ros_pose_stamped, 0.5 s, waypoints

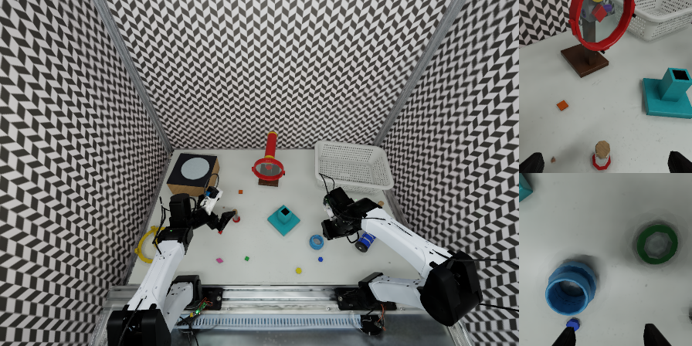R 210 -208 91, 15 4 -99, 21 -98 0, 51. L 281 203 172, 64 -64 -42, -69 -72 5, 93. Camera -118 68 881, 62 0 -79, 0 -100 0
right_pose: {position: {x: 0.2100, y: -0.2080, z: 0.0914}, orientation: {x: -0.991, y: -0.107, z: -0.075, w: 0.010}}
right_gripper: {position: 0.0513}
left_pose: {position: {x: 0.2810, y: 0.2034, z: 0.1724}, orientation: {x: 0.787, y: -0.301, z: 0.490, w: 0.222}}
left_gripper: {position: 0.0932}

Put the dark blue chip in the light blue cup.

right_pose: {position: {x: 0.1319, y: -0.1709, z: 0.0717}, orientation: {x: -0.991, y: -0.129, z: -0.027, w: 0.005}}
right_gripper: {position: 0.0488}
left_pose: {position: {x: 0.2808, y: 0.2032, z: 0.1724}, orientation: {x: 0.787, y: -0.301, z: 0.490, w: 0.223}}
